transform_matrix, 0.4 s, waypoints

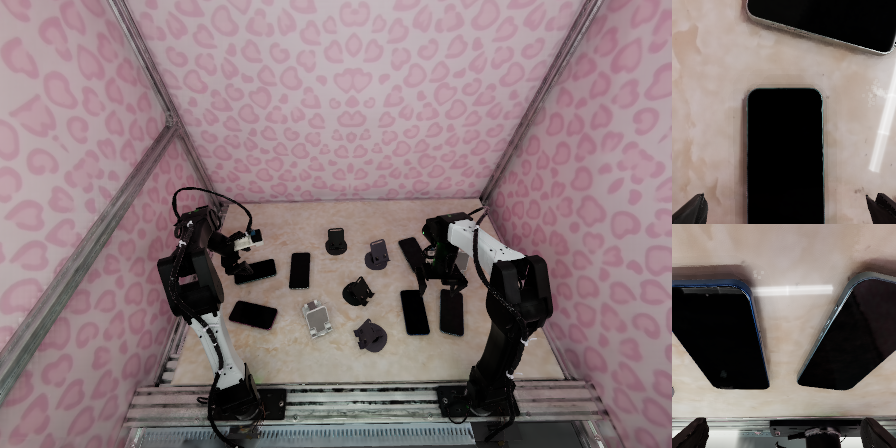R 272 -242 91, -33 1 -94, -3 -100 0, 90. L 405 363 85, 10 -44 -89, -96 -27 3, 90. Camera -113 57 885, 64 1 -77, -1 -100 -2
right matrix: 0.943 -0.027 -0.331 0.272 -0.025 -1.000 0.009 -0.242 -0.331 0.000 -0.944 0.091; gripper: 0.090
left matrix: 0.257 -0.962 0.097 0.405 -0.857 -0.273 -0.437 0.363 0.447 0.029 -0.894 0.085; gripper: 0.090

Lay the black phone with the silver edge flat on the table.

right matrix: 0.943 -0.028 -0.331 0.272 -0.026 -1.000 0.010 -0.242 -0.331 -0.001 -0.944 0.091; gripper: 0.091
left matrix: 0.248 -0.962 0.115 0.405 -0.860 -0.273 -0.432 0.363 0.446 0.009 -0.895 0.098; gripper: 0.091
